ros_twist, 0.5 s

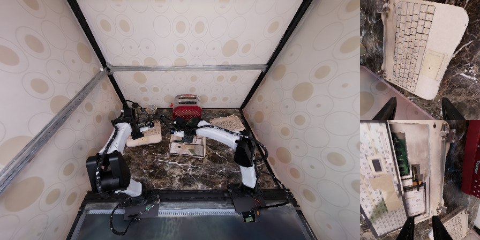R 327 10 135, 39 -7 -92, 89 -21 40, 22. L 365 347 156, 39 4 -92, -87 -31 -38, 60. Camera -74 93 799, 64 -4 -77, -6 -100 0

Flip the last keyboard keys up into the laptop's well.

right_twist: {linear: {x: 0.029, y: 0.002, z: -0.107}, angular: {x: 0.00, y: 0.12, z: 0.03}}
right_gripper: {position: 0.008}
left_twist: {linear: {x: 0.000, y: 0.000, z: 0.000}, angular: {x: 0.00, y: 0.00, z: 0.00}}
left_gripper: {position: 0.060}
